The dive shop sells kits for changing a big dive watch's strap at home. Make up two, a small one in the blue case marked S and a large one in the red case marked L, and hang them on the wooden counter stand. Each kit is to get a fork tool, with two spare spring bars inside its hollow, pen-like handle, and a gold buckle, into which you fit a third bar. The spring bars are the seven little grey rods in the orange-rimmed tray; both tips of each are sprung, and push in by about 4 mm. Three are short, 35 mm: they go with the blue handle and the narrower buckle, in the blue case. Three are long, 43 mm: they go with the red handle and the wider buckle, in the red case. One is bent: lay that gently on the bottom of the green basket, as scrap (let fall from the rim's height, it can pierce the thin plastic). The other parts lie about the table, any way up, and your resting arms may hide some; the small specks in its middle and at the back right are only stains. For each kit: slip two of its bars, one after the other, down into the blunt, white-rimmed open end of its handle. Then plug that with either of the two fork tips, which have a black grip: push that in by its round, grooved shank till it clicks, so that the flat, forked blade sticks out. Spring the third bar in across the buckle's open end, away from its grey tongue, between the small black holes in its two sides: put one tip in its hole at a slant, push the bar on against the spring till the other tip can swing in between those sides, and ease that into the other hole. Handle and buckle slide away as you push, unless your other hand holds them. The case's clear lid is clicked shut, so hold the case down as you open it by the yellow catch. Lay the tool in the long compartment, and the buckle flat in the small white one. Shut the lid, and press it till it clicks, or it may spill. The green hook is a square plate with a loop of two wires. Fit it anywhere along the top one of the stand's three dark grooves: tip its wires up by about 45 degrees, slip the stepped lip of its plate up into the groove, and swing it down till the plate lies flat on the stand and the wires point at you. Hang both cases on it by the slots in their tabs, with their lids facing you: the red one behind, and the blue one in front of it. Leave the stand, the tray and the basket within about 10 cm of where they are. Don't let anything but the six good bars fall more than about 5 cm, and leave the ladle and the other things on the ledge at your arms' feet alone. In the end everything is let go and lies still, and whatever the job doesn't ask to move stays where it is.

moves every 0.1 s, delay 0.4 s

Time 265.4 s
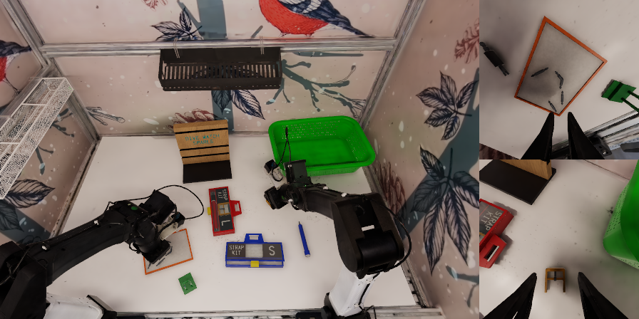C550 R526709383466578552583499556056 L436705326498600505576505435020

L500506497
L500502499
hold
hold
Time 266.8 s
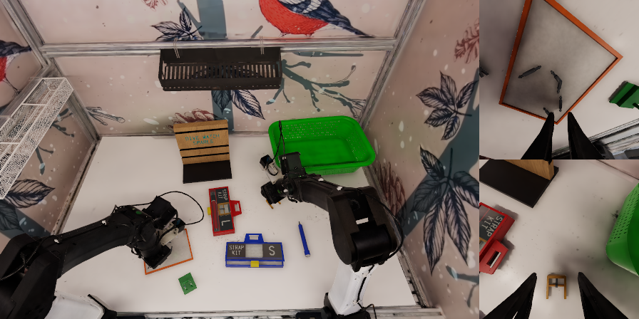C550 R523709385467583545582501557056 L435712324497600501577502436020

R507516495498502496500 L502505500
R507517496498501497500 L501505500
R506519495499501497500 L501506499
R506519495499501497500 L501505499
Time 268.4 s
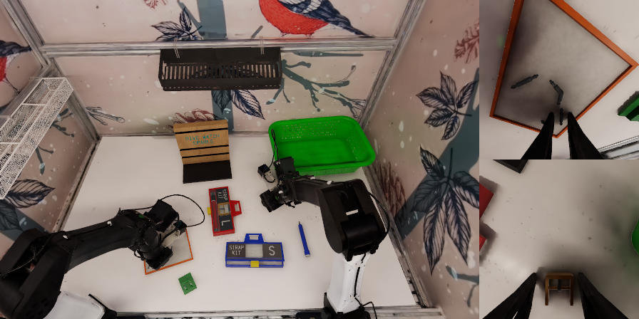C550 R524719382473589537582501557056 L435716324498600502577503436020

R500500499500500500460 L500500500500501500481
R500500499500500500463 L500500500500501500493
R500500499500500500464
R500500499500500500464
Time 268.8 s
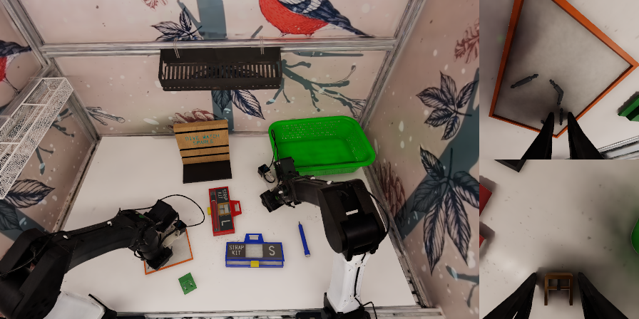C550 R524719382474589537582500557038 L435716324498600502577503437008

R500500499500500500464
R501487498499501500490 L499480503503501501497
R500474498 L498460507506502503497
R496467494491506502490 L505453511512507502497
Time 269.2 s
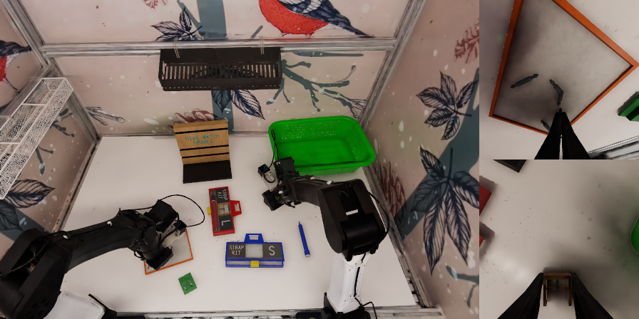C550 R524719382474589538582500557037 L435716324498600502577503437004

R490460494487510504490 L513453515518513501497
R484459495483514506490 L515467510519518501497
R480465487479516507490 L514477507519519502497
R478474478475516507490 L515477510520520502497
R478483474472516507490 L517476512521520501497
R478490472471517507490 L519476513521520501497
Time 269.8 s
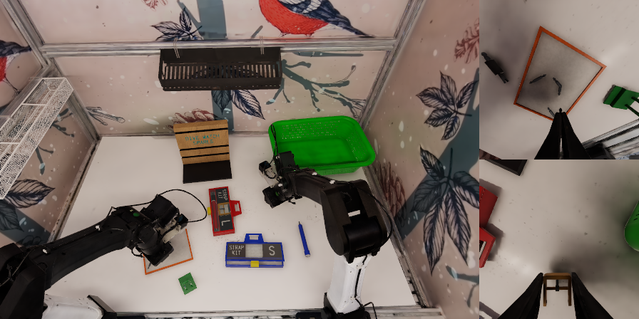C550 R524712382476592531586506551037 L439705326499599514570511430004

R478492472470517507490 L521478514520520501497
R477491472471517508490 L522478514520520500497
R476489474471517508490 L523478515521521500497
R476490473472517508490 L524475516522521499497
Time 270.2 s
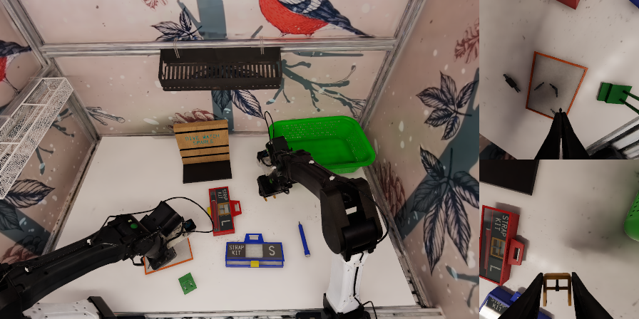C550 R518704379474595516592519535037 L444700326502596529554523419004

R475490474471517508490 L526473516523521499497
R475491473471517508490 L527471518524521498497
R474491474471517508490 L528470518524521497497
R474491473471517508490 L529470519525521497497
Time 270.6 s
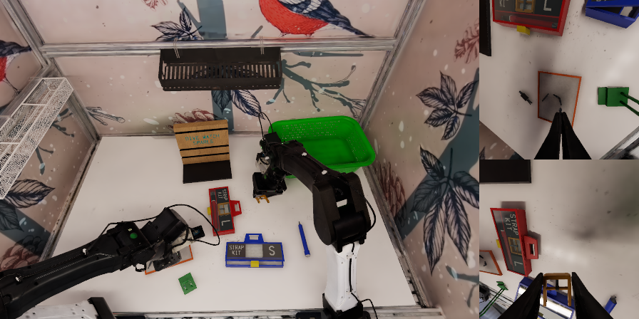C550 R513703374469595498594531514037 L450697327509591541535536413004

R473490474471517508490 L531468519525521496497
R472489475471517508490 L533468519525521496497
R472488476471517508490 L534466520526521495497
R472488476471517508490 L537465520526521495497
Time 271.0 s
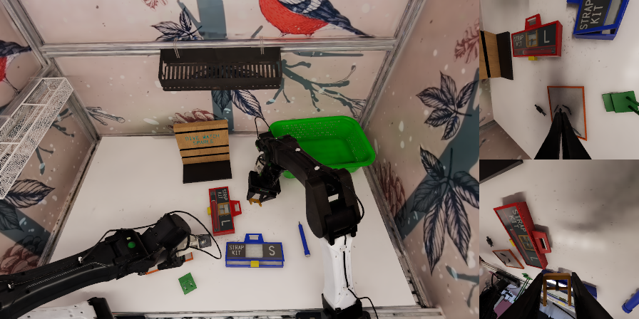C550 R507702369462591483593537491037 L456693330519583552515550415004

R472487476471517509490 L538464520526522494497
R472485476471517509490 L541463521526522493497
R472484477470517509490 L543466521526522493497
R472484477470517509490 L545469521525523494497
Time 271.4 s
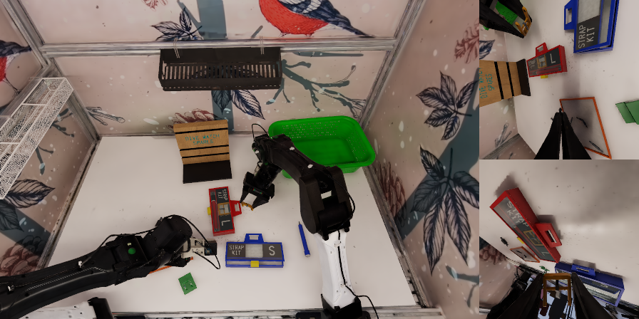C550 R501702364453583470587538469037 L463690333530574560497564423004

R472484476469517508490 L546468522525523493497
R479487480475512506490 L548467523525522492497
R485490484481508505490 L545467524524520491497
R490492489487504503490 L540467522522517491497
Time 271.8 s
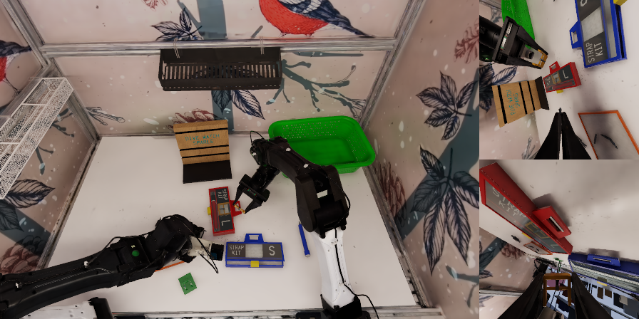C550 R495700360442572461578535448037 L472687337544563565481576438004

R493493490489503503490 L534469520519514490497
R494494491491502502490 L529469519516511489497
R495495491491501502490 L525470518514508489497
R496496491493501501490 L521470516512506489497
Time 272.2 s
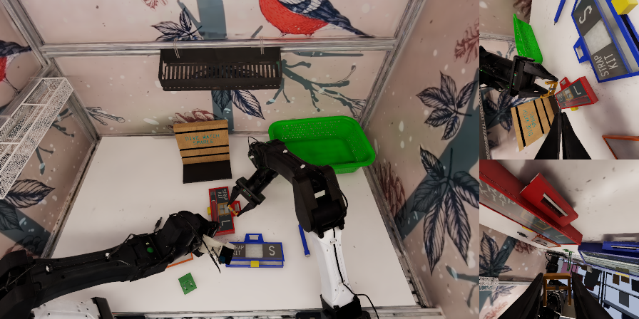C550 R491698357436564458571530437037 L482688342556555562469583455004

R497496494495500501490 L517470514511504489497
R498495497 L514472513510502489497
R499496499 L512475513509501490497
R499498502 L510479512508501491497
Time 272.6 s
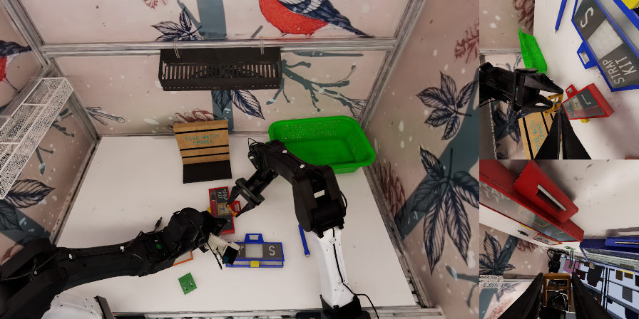C550 R490698355435560455570526434037 L487690344562551560466586463004

R500499503 L508482511507501492497
R500499502 L507481510506500492497
L507480508506500492497
L506479507506500492497
